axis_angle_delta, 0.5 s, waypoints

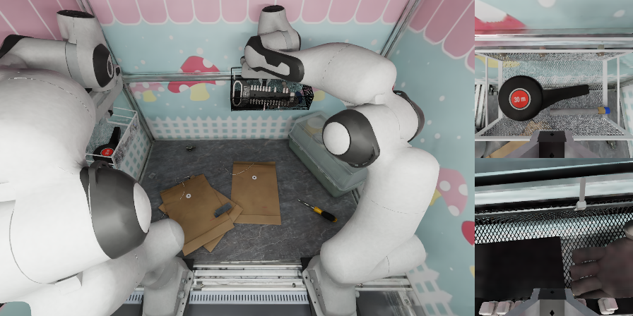R 667 -82 428, 16 -2 -99, -9 -100 0, 0. L 405 467 477, -1 24 -97, 100 -2 -1, 0. Camera -127 37 887, 63 0 -78, 0 -100 -1

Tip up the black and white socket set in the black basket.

right position: -1.6 -0.4 -0.5; rotation: -0.54 0.57 -0.61 0.7
left position: 0.0 0.0 0.0; rotation: -0.96 0.15 0.24 0.2
